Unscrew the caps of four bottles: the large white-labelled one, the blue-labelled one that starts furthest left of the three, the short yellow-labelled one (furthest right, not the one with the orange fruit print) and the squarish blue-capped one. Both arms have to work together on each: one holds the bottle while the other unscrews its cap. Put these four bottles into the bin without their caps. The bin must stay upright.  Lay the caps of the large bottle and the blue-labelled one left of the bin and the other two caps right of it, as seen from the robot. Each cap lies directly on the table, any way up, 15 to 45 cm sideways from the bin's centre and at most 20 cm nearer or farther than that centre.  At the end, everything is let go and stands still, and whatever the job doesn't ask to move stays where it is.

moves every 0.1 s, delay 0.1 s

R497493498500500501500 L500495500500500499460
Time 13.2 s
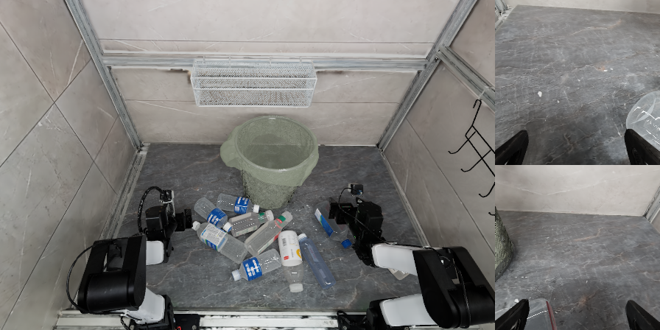C549 R590691378499536593600493504092 L439706377499554584600497503092

R493486496501499502500 L500490500499499499460
R482480490503497505500 L499485500497498497473
R471476485506496508500 L498480503497496495493
R464483479505495511500 L498483504494493491500
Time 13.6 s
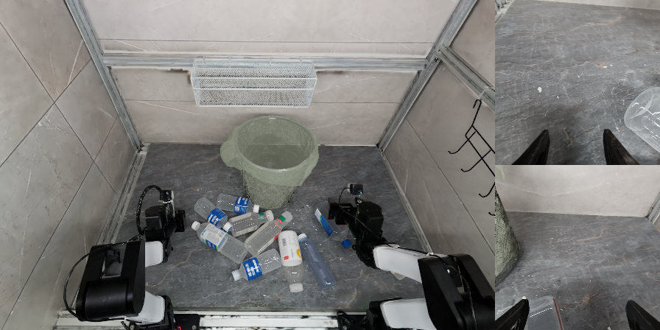C549 R587688376496535594600494506092 L439705376500556583600496503048

R464494475503495513500 L498491501491491488500
R480501481501499510500 L499497499492493491500
R481500482502499510500 L499500497490491489500
R478496482503498512500 L499501497489490488500
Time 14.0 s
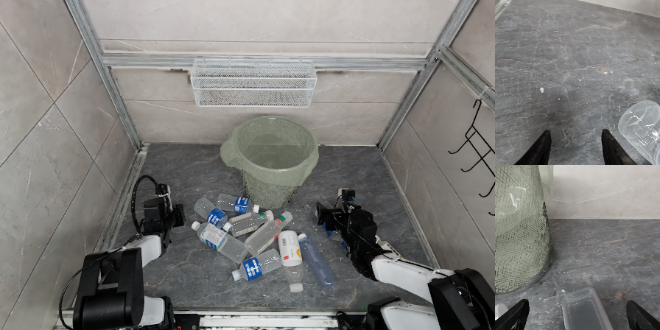C549 R575686369485532594599503515092 L438703376499562578599488511047

R470491477505495514500 L499498498487487486500
R468487476506494515500 L499498498486486485500
R470484476505495516500 L501500494484485485500
R471483476504495516500 L503503491483485485500
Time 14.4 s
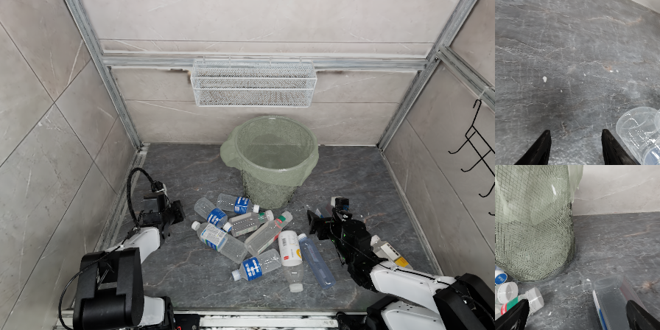C549 R564686362474530592596513523092 L437703376499571570594478524047

R473482475503495516500 L505505488481486486500
R475484474502495515500 L507506487481486487500
R477486473500494514500 L508504485480487488500
R479488472498494512500 L509503484480487488500
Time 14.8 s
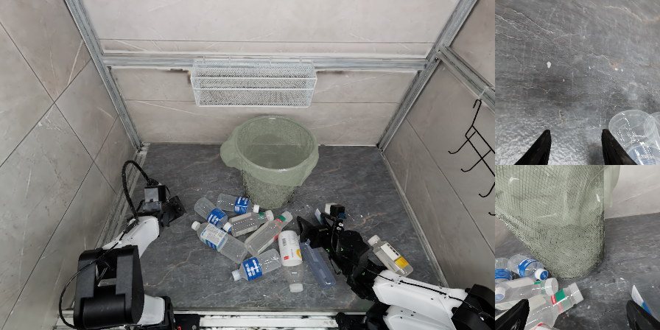C549 R553681353460521589591525534092 L438702375500581559587470540047

R481490471497494511500 L510502482479487489500
R481492470496493511500 L511502480479487490500
R482494471496493510500 L513502478477487490500
R484495471496493509500 L513502476477486491500
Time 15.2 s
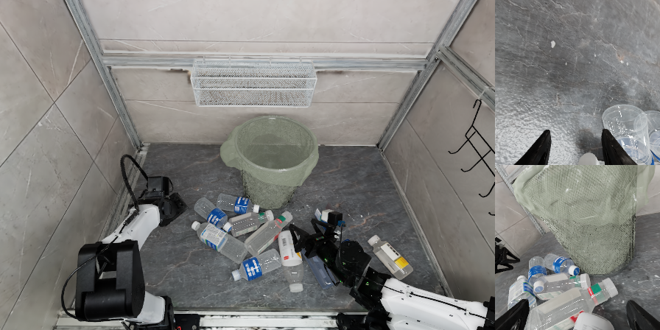C549 R544675343448515584582536544092 L441701372503589545578470555047

R485494470496493509500 L515502475475486491500
R485493470496493510500 L517502473474486492500
R486493471496492510500 L520503473473487492500
R487493471496492509500 L523502471472487492500
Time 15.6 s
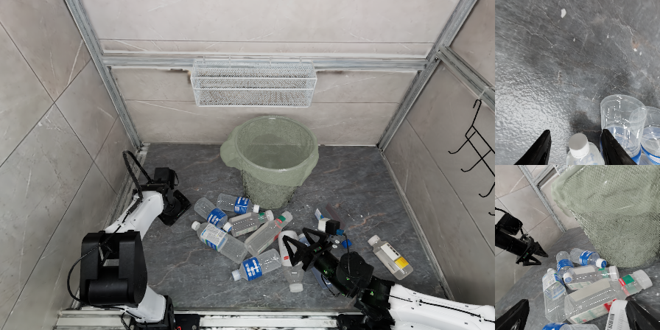C549 R537670333436511576572545553092 L445701368506596528568475569047

R490493473496493509500 L525502471472488493500
R492492476496494508500 L525501472474490493500
R494494481497496506500 L522501474476492494500
R498498490497499504500 L515501477481494496500
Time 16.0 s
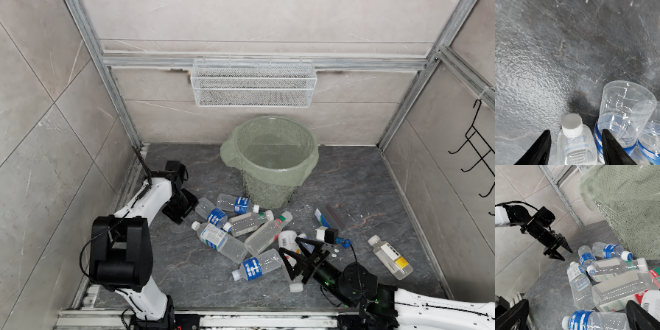C549 R532667323427506568561552560092 L452701365510599509560487579047

R499497492498499503500 L512501479484495497500
R500496493498499503500 L511500481486496498500
R499494491498498504500 L512499484487497498500
R499493492499499504500 L511499486488497498500
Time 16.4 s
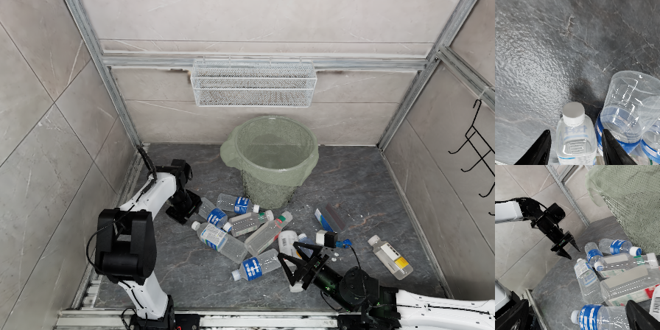C549 R531666320425506566557555561092 L455702363512599500557493582047

R499494493499499503500 L510500485489498498500
R499493494499499503500 L509500484488498498500
R499492494499499504500 L509500485488498498500
R499492495499499504500 L509499486489498498500
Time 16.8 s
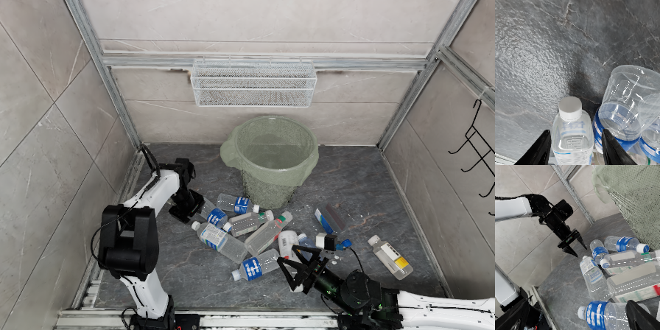C549 R530665317423505563554556562092 L458702362513599496555496583047

R500493497499500503500 L507499486491498498500
R501493499499501503500 L505499485492499499500
R501493500 L503499486492499499500
R501493501 L503499487492499499500
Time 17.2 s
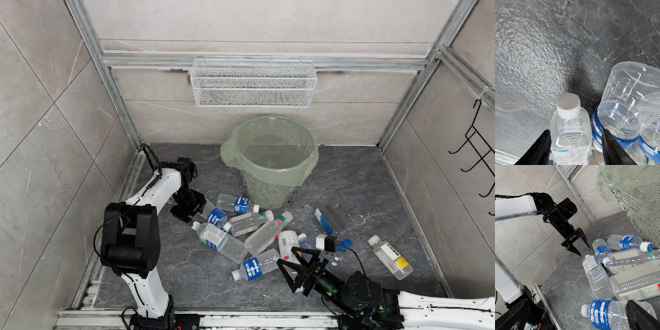C549 R529665316422505562553557562092 L459702362515599494554497584047

R501493501 L503499487492500499500
R501493501 L503499487493500500500
R501493501 L502500488494500500500
R500494500 L502500490495500500500
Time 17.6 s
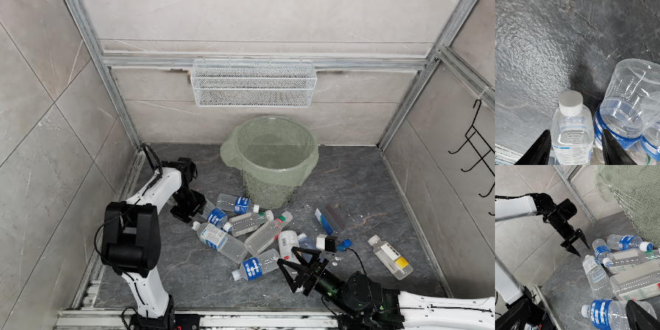C549 R530665316422504563553558562092 L459702361515598491554500584047

R500496500 L501500494497499500500
L500500497
hold
hold
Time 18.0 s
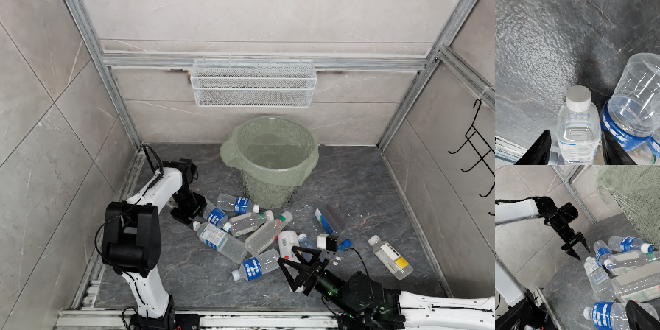C549 R530664316422503563553559562092 L459702358515598487554503584047

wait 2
L499510501
L499519502
L498525502
L497527500
L497523501
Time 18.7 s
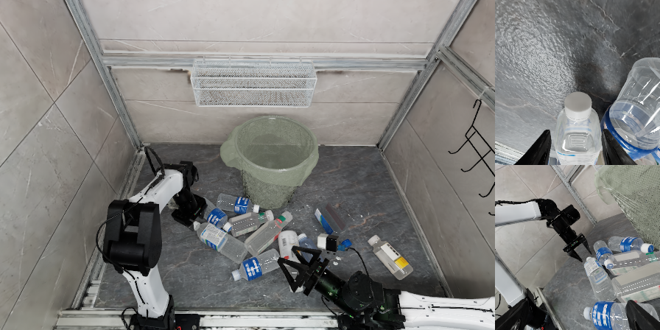C549 R530664316422503563552559562092 L459706358515598487554503584047

L497516502
L497514502
L497513501
L496515500
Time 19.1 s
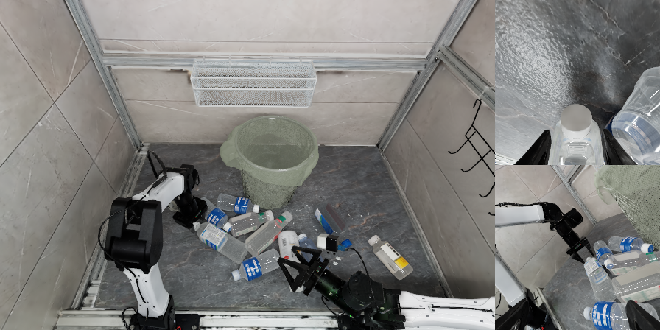C549 R530664316422503563552559562092 L460709359515598488554502584047

L496515500
L496515500
L496514499
L496511498
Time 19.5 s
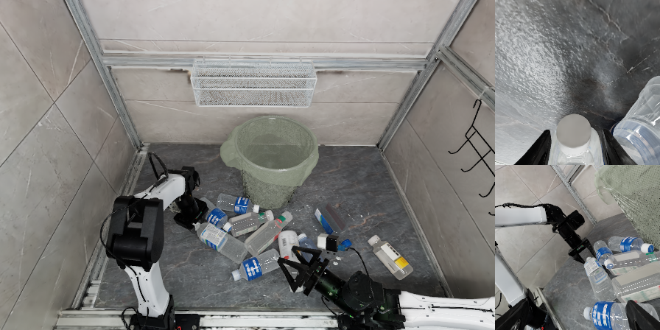C549 R530664316422503563552559562092 L460712359515598488554502584047

L496508498
L496506498
L496506498
L496506498
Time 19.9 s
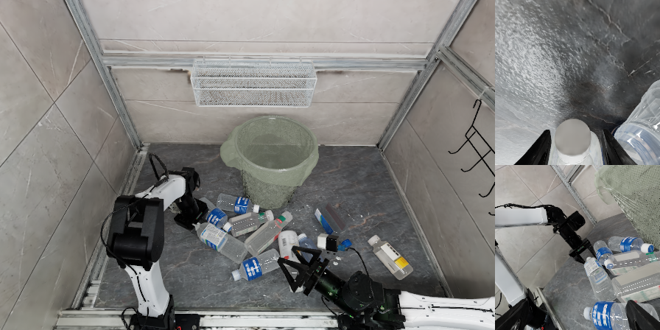C549 R530663316422503563552559562092 L460713360515598488554502584047

L496506498
L496505498
L497503499
hold
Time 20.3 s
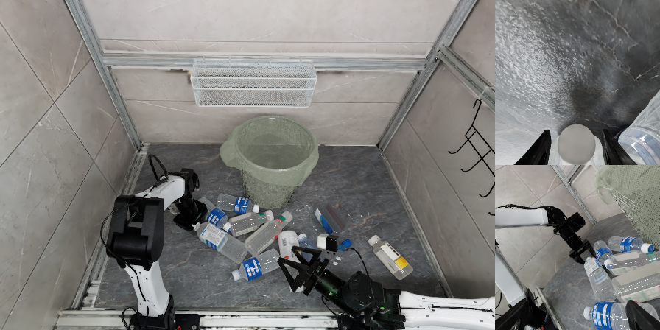C549 R530663316422503563552559562092 L459714359515598488554503584047

hold
hold
hold
L500500499500500500460
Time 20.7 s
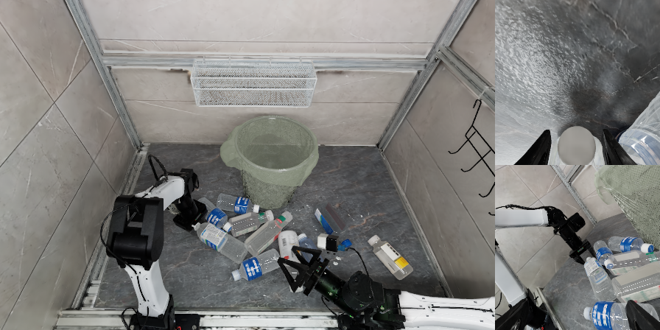C549 R530663316422503563552559562092 L459715359515598488554502584047

L500500499500500500460
L500500499500500500468
L500500499500500500469
L500500499500500500469
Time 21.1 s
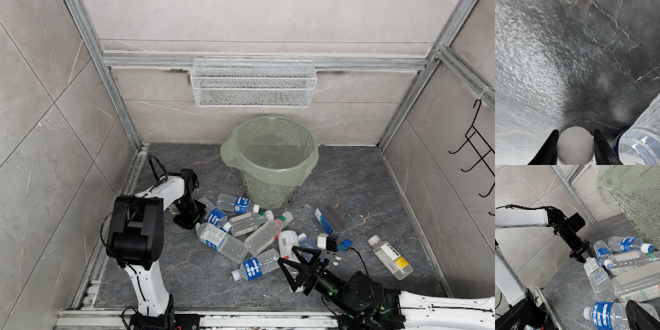C549 R530663316422503563552559562092 L459715359515598488554502584031

L500500499500500500469
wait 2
L499494499
L497488499
L494479499
L492470500
L491460503
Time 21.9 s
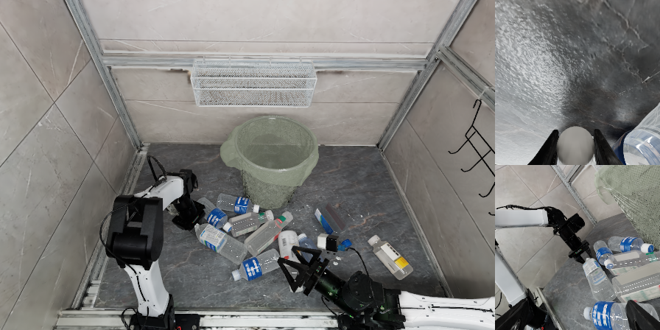C549 R530663316422503563552559562092 L458714358515598485554504584031

L490453505503501500490
L498452501506499497490
L506455496508498494490
L516462491512496490490
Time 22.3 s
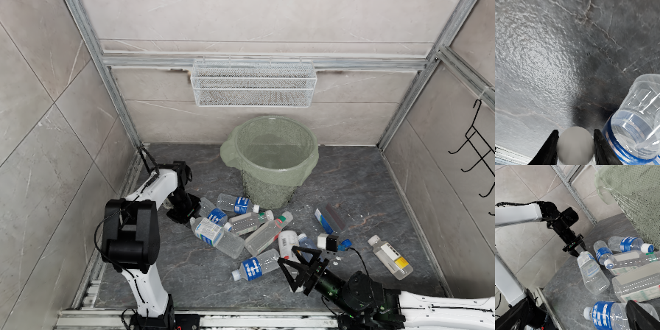C549 R530663316422503563552559562092 L455704359516598488554501584031

L523470490515494486490
L527480490516493483490
L529483497518492481490
L530483503521492480490
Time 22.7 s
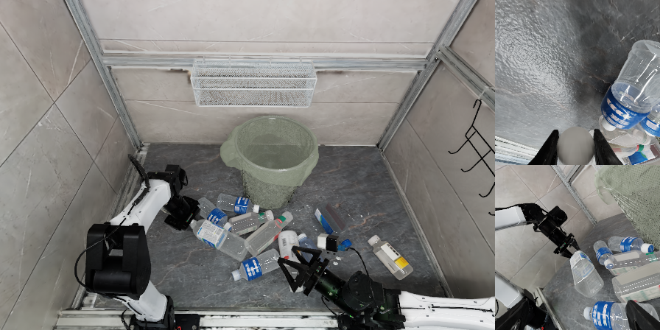C549 R530663316422503563552559562092 L460698353527596499549487586031

L531480506522492479490
L530477507523492479490
L529475508524493479490
L526475507524493479490
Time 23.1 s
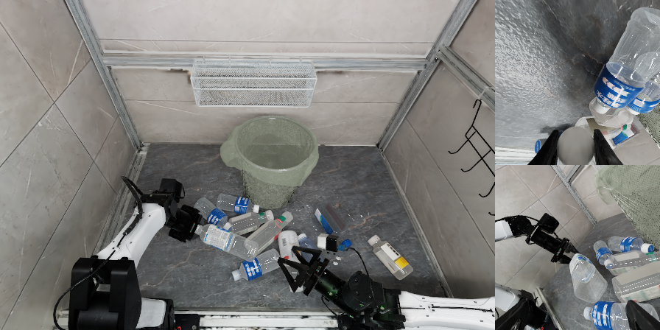C549 R530663316422503563552559562092 L466697349541590517538466586031

L524474507523494478490
L522473508522496479490
L521473508521497481490
L518473509519498483490
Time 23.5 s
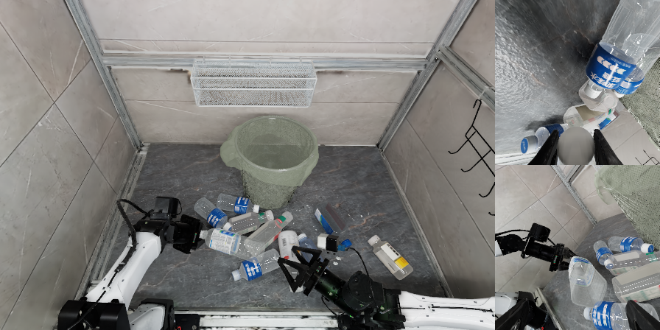C549 R530663316422503563552559562092 L471695346553578533525448582031

L514474511516499487490
L514474512514500489490
L513475510513501489490
L514476506513501489490
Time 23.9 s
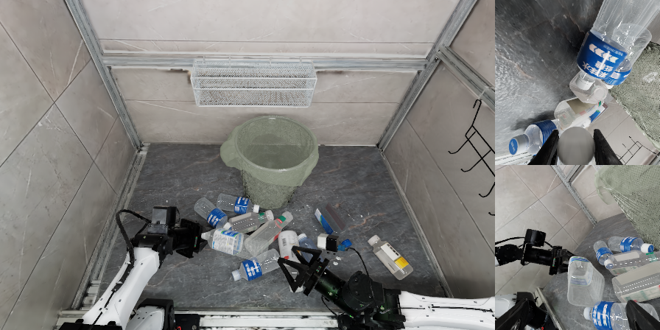C549 R530663316422503563552559562092 L474693345559570541518439578031

L514476505513502489490
L513476506512502490490
L512476508511502492490
L510477509510502494490
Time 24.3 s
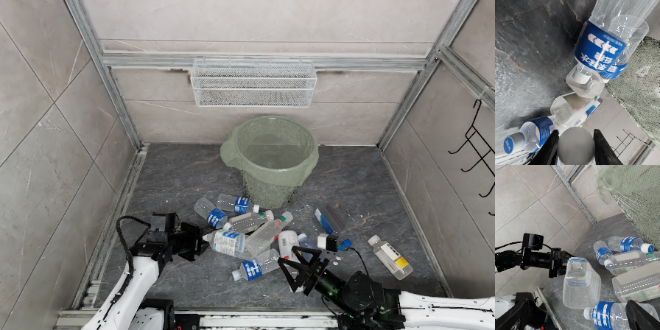C549 R530663316422503563552559562092 L476693344562564544513435575031

L509478509509502495490
L507479509509502495490
L507480508509502496490
L507480508509503496490
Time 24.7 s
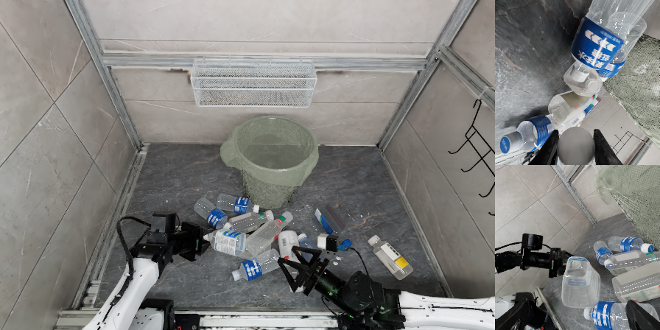C549 R530663316422503563552559562092 L476692344563563545512434574031

L506482507508502496490
L504487506505502497490
L503491505503501499490
L501494503
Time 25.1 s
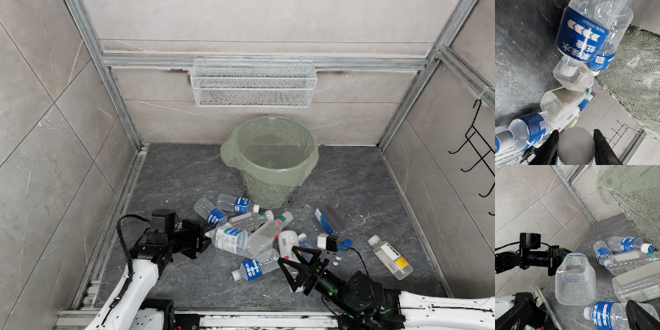C549 R530663316422503563552559562092 L478688346566558547511430570031

L500495503
L499496503
L499497502
hold
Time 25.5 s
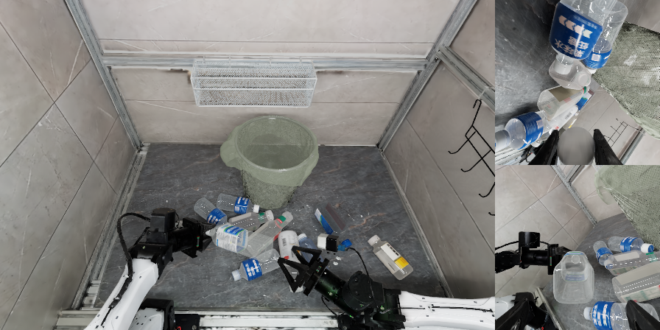C549 R530663316422503563552559562092 L478687346567557548511429569031

hold
L499502500
L499502500
hold
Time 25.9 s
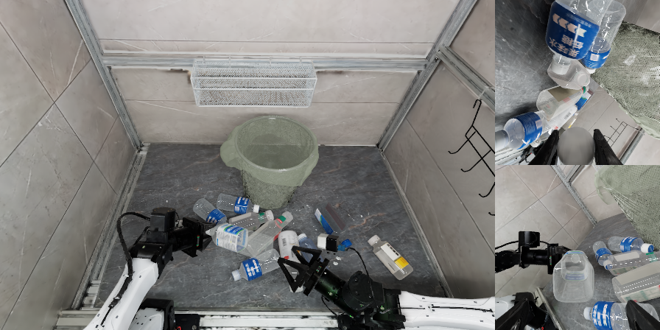C549 R530663316422503563552559562092 L478686346567557548511429569030

hold
hold
hold
R490501503 L506499496
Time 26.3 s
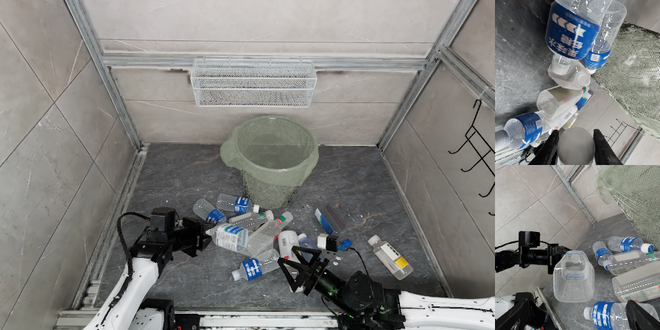C549 R530663316422503563552559562092 L478687346567557548511429569030

R482502505 L511496494
R482501505 L511496494
R484499506 L508496495
R488492507501500505500 L506498497500497500490
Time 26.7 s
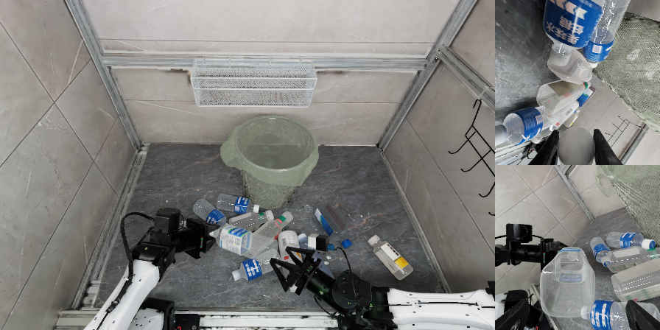C549 R525667317423508563555557561092 L482686344567557547513429569030

R488491507501500506500 L506498497
R489493506501500505500 L504499498
R490494504501499504500 L503499499
R490494504501499504500 L503499499
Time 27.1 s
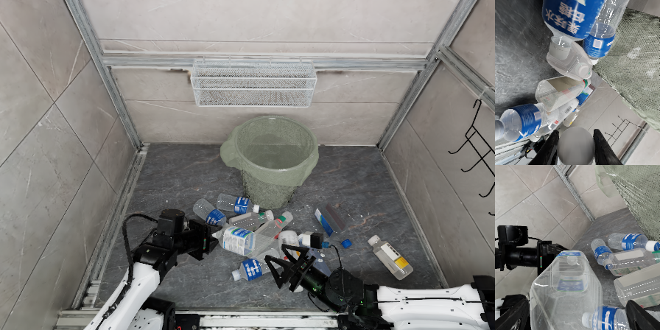C549 R522668319423506563555557561092 L484685343567558547512429570030

R491494504501499503500 L504499499
R491496504 L504499499
R493496503 L502499500
R496496502
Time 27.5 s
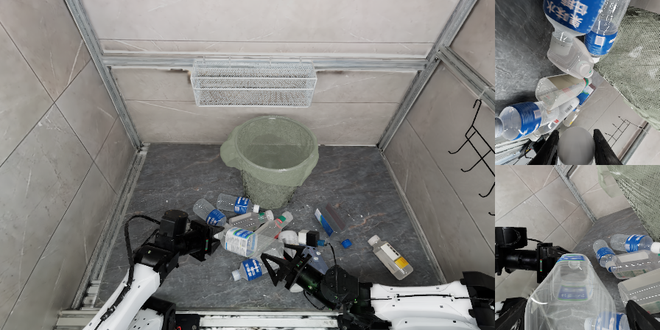C549 R519668320423505563554558561092 L485685342567558546512430570030

R498496501
R499496501
R499497501
R499497501
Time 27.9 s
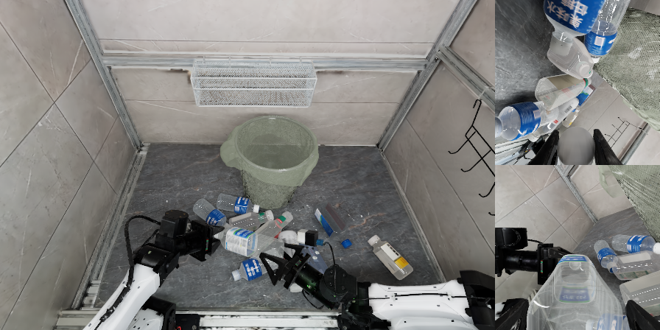C549 R519667320422505563553558561092 L485684342566558547512430570030

R499498501
hold
L500502500
L500503499
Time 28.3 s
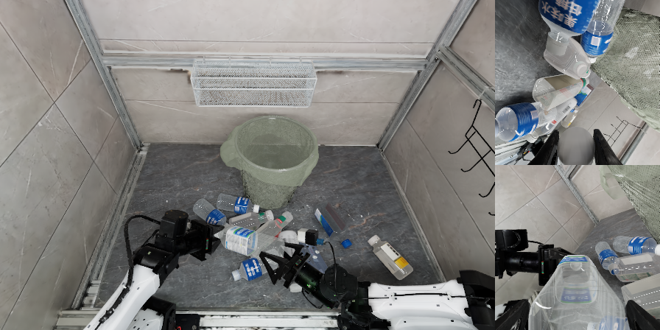C549 R519666321422504563553559562092 L485684343566557548511429569030

L500503499
L500502499
hold
hold
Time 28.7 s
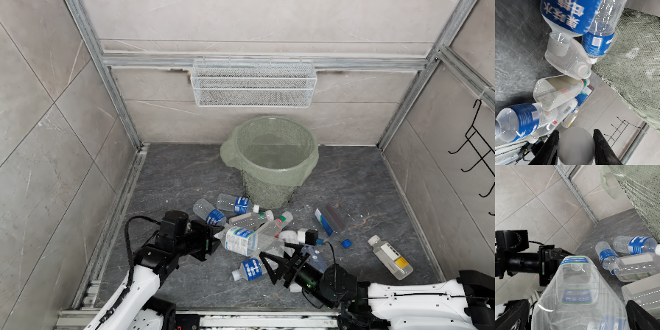C549 R519667321422504563552559562092 L485684343566557548511429569030

hold
R500500500500501500460
R500500500500501500460
R500500500500500500460
R500500500500500500460
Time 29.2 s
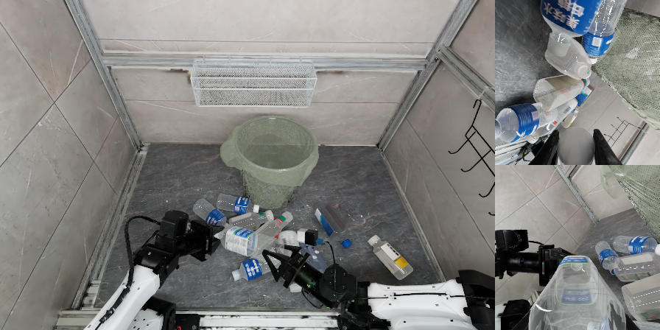C549 R518667321422504563552559562058 L485684343566557548511429569030

R500500500500500500460
R500500500500500500460
R500500499500500500460
hold
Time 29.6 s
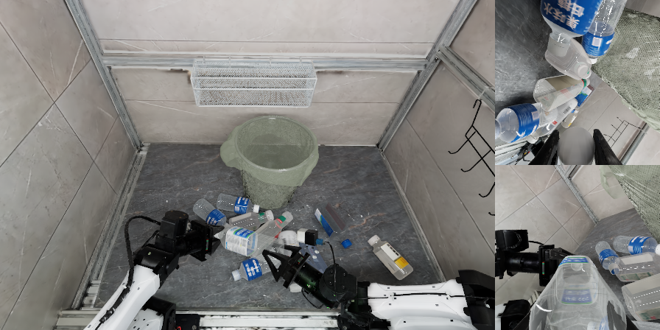C549 R518667321422504563552559562057 L485684343566557548511429569030

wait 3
L501500499500500500514
L501500499500500500509
L500500500500500500508
L499501500
hold
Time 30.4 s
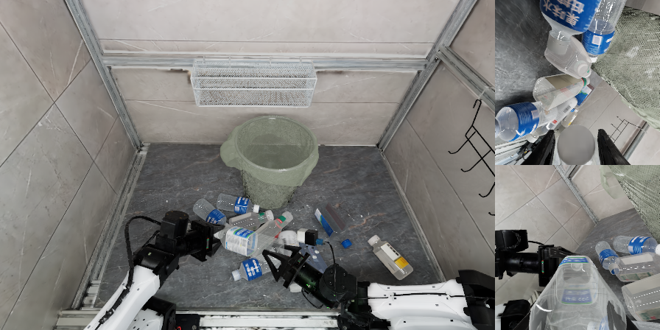C549 R518667321422504563552559562057 L486684342566557548511429569039

hold
L496501502
L493501502
L493501502
L495501500
L499502498
L500502497
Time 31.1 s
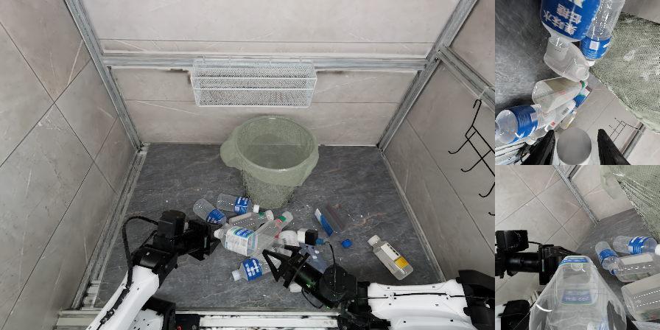C549 R518667321422504563553559561057 L484684344566557550510428569039

L500502497
L500502498
L500502498
L500502498
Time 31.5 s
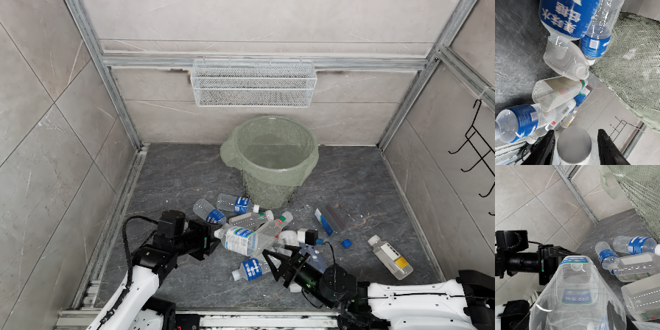C549 R519667321422504563553559561057 L484684343566556549510428569039

L500502498
hold
hold
hold
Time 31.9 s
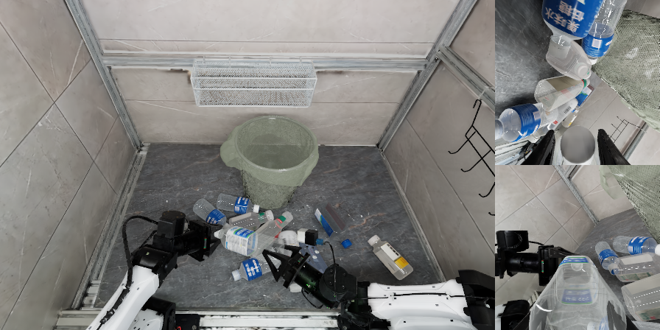C549 R518667321422504563553559561057 L484684343566557548511429569039

hold
hold
L500499501500500500460
L500499501500500500460
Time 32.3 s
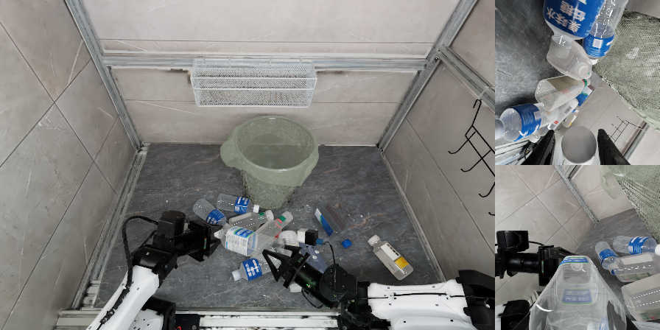C549 R518667321422504563553559562057 L484684343566557548511429569033

L500499501500500500472
L500498501501500500472
L500498501501500500472
L500498501
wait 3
R500500501507498497490 L500499500496502502490
R500499500514495493490 L500499500492503504490
R500500499521493490490 L500499499488504506490
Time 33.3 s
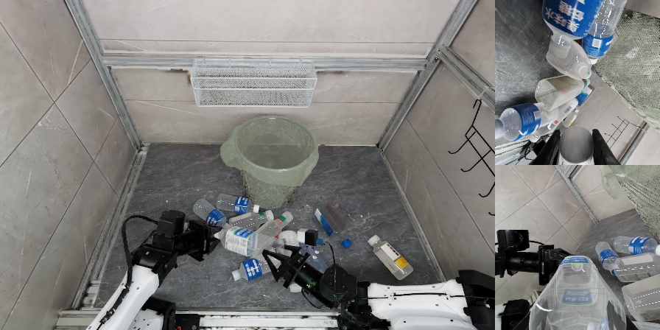C549 R518666321422503563553557563057 L484683343566558547512429569028

R500504498524491487490 L499504496485505507490
R498506496526489485490 L498508492483505508490
R498506495526489485490 L497510491482505509490
R498505494526488486490 L496507491482505509490
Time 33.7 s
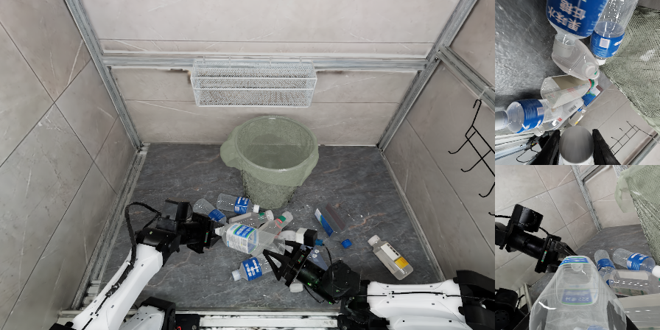C549 R519665322419499558553537576057 L485683344565568535521440577028

R498505493526488486490 L497507490482505509490
R498506493526488486490 L496508489482505509490
R497507492526488485490 L495509488482505509490
R497507492526488485490 L494509488482505510490
